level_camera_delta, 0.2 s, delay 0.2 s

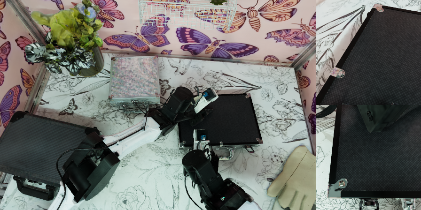R 118 679 147, -4 72 70, 100 1 5, 8. L 182 699 317, 82 45 36, 39 3 -92, 37. Camera 775, -1 91 42, 100 1 0

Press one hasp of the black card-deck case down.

R500524495500500500499 L492528494494499507501
